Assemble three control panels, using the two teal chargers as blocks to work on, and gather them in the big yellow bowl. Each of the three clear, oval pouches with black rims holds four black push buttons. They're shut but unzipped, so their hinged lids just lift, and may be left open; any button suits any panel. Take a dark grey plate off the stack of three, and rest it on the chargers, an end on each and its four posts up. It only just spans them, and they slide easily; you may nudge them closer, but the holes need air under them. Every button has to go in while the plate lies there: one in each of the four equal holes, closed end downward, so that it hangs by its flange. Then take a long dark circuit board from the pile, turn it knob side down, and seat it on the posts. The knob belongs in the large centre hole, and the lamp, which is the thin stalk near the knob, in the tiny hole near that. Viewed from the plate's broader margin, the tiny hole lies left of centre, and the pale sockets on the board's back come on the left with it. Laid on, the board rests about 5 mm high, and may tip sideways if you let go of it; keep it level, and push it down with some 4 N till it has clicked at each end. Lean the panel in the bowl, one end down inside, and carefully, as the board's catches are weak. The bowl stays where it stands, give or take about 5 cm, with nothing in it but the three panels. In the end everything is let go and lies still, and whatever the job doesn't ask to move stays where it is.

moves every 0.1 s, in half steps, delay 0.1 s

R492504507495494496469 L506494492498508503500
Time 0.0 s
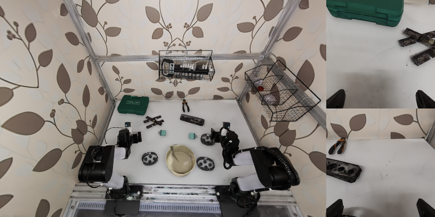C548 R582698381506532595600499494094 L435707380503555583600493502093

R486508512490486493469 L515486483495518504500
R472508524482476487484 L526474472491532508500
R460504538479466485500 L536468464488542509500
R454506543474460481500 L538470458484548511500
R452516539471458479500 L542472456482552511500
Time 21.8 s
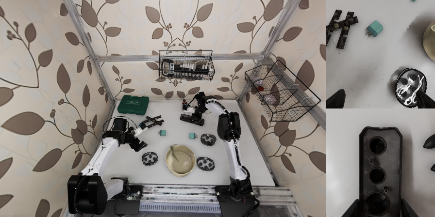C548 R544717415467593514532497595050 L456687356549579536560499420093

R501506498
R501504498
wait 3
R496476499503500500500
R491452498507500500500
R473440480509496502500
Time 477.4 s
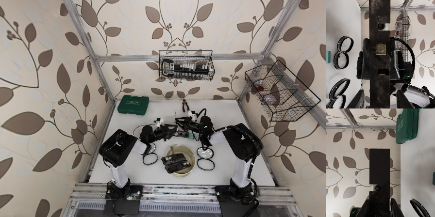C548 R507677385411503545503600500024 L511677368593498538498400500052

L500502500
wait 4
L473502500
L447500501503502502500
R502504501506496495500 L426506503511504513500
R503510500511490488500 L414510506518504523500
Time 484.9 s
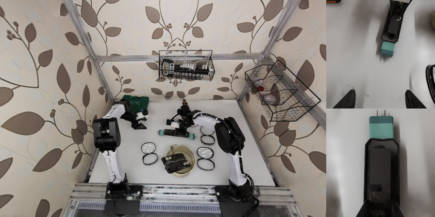C548 R509714382455589509515497599025 L459694389569573505508499400064

R529568467482502484500
R534576461480502483500
R540584455477502481500
R544590450475502479500
R548594446472502477500
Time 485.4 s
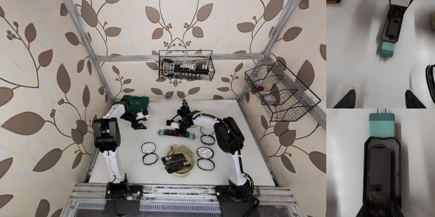C548 R509715382455589509515498599025 L459694389569573505508499400064

R551604441472504474500
R549598444472504477500
R548592446474502478500
R540580452477502481500
R534568461479502485500
R528556469482502487500
R522546477487502491500
R519534484490502493500
R513522492494502495500
R508512499497502498500
R504502505499500502500
R504502505
R503504502
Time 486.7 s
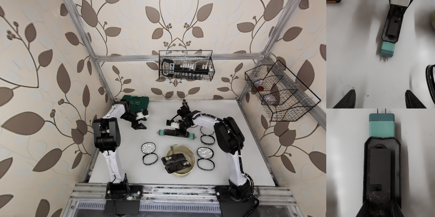C548 R509715382455589509515498599025 L459694389569573505508499400064

R502504501
R503504500
R504504501
R504504501
R501504498
R501504498
R501504498
R501504498
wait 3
R501504498
hold
hold
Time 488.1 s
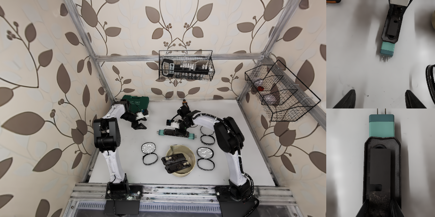C548 R509715382454588509515498599025 L459694389569573505508499400064

hold
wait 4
R501502498500502497514
R501502498500502497506
hold
hold
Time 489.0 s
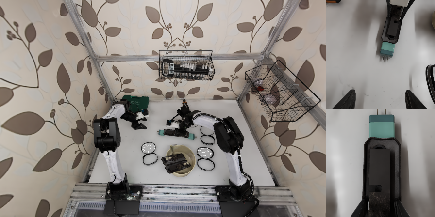C548 R509715382453588508514498599033 L459694389569573505508499400064

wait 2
R504500498
R506488499501502498500
R506476499
R507460500504502501500
R506442502508504503500
R523420499508512503500
R537396497509520504500
R533398502511520508500
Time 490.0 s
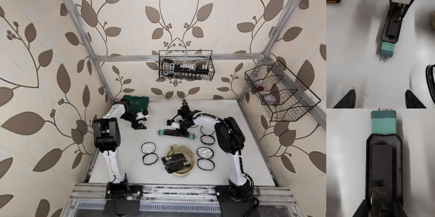C548 R511713381456589508517499599031 L459694389569573505508499400064

R550408502511528508500 L523508499500504500500
R564428497507534508500 L547516497500508500500
R560446497505532506500 L548518498502508501500
R552444504508532506500 L565528493500512500500
R547442507511530508500 L570538489500512500500
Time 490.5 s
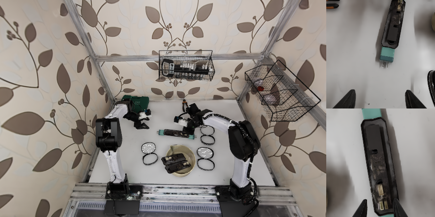C548 R523704378458589516534499594031 L464694390569572504504501400064

R552440504511532508500 L578546488498514499500
R538444508511526508500 L562544491497510500500
R537442510511526508500 L562548493497510500500
R540446507511526508500 L564558490494510501500
R552448501510530507500 L577568487493512502500
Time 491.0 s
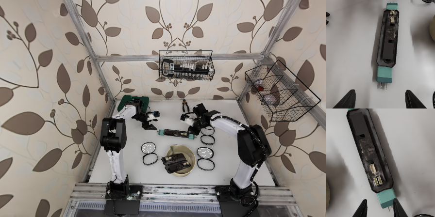C548 R532701377462590523549499587031 L478696388569572500495505400064

R544448505512526507500 L566566484490512503500
R548444506512528507500 L565566486493512502500
R557444500510532507500 L564564490493510502500
R559446501510532507500 L560558492495510504500
R567444497510536507500 L541548495495506504500
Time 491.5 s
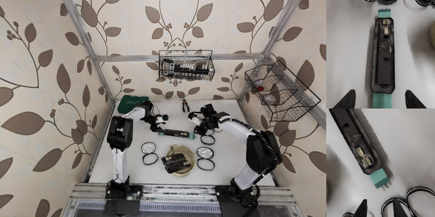C548 R543697376467589530564498576031 L492702386569572492485503401064

R572446493509538504500 L520534500
R560452492508532503500 L502528507
R563450492508536503500 L497528508
R569452491506538505500 L498528506
R562456491506534505500 L498528506
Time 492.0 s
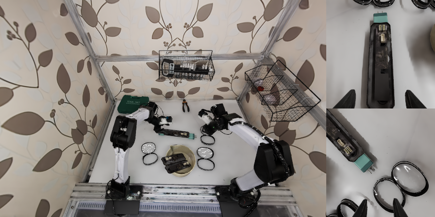C548 R557692374474589537580498560031 L497704384569572490482503402064

R560456492508532503500 L498526503
R553458492508528503500 L498518503
R552460491508526503500 L499508502
R545462493508524503500
R534464495508520503500
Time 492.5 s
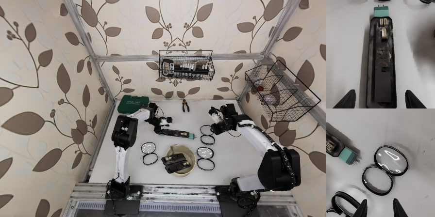C548 R570688372482589541591499542031 L497708385568573489483501401064

R528466496509516502500
R524466498510514503500
R523464499510512503500
R520466500510510503500
R520468500510510503500
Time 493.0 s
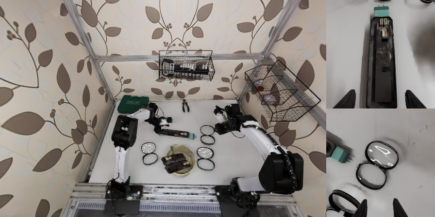C548 R574687371485590541594499534031 L497708385568573489483501401064

R519466501512510501500
R515464503512508501500
R508466503512506501500
R505468504512504501500
R502468507513502502500
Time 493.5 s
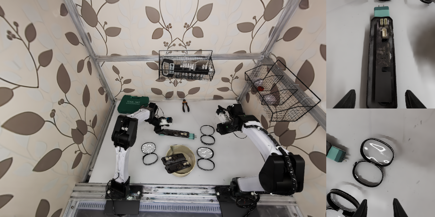C548 R577687370487590541595500530031 L497708385568573489483501401064

R502466507513502502500
R502466507513502502500
R501470506512502501500
R500480507509500502500
R500490507
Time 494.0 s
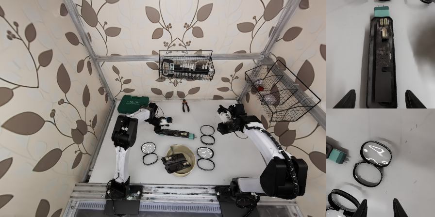C548 R577684370488589545596499529031 L497708385568573489483501401064

R498494509
R498494509
R498494506
R496496505
R498496503
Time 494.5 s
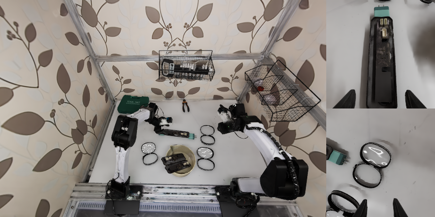C548 R577683371488588546596498529031 L497708385568573489483501401064

R498498503
hold
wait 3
L497512500
L496520502
L496524502
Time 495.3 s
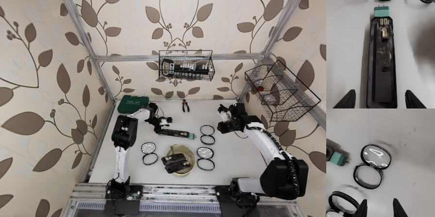C548 R577683371487587547596499529031 L497708385568573489483502401064

L494528501497500500500
L493526500
L494526498497500500500
L496526499497500500500
L497526498
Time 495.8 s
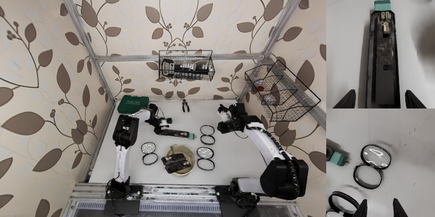C548 R577683371487587547596499529031 L496711386568573489483500401064

L495526496497500500500
L495518496
L495514496
L496512495
L496510495
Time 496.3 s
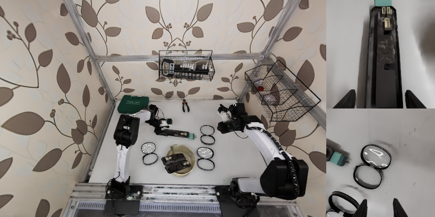C548 R577683371487587547596499529031 L497714386568573488483500401064

L495512494
L495512494
L495512494
L496508495
L498504496
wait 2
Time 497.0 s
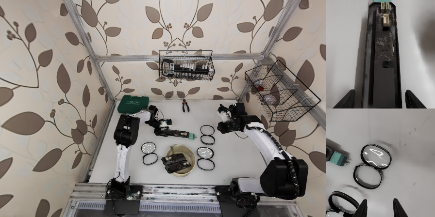C548 R577683371487588547596499529031 L496715385567573488484498401064

hold
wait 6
L500498500498500499491
L500498500498500499491
L502498501500500500482
L502496501500500500482
